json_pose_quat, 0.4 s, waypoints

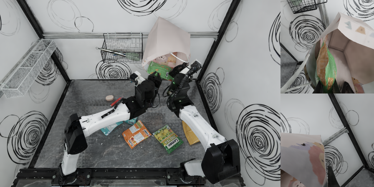R 424 -289 439, 88 -43 19, -29 -81 -51, 3. L 398 -147 397, 95 -30 4, -9 -16 98, 10. Camera -128 -61 879, 64 0 -77, -1 -100 0
{"right": {"position": [0.424, -0.289, 0.439], "rotation": [0.035, -0.559, 0.303, -0.771], "gripper": 0.003}, "left": {"position": [0.398, -0.147, 0.397], "rotation": [0.540, 0.594, 0.358, 0.478], "gripper": 0.010}}

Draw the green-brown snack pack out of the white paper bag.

{"right": {"position": [0.423, -0.289, 0.439], "rotation": [0.037, -0.560, 0.300, -0.771], "gripper": 0.001}, "left": {"position": [0.349, -0.126, 0.397], "rotation": [0.492, 0.609, 0.324, 0.531]}}
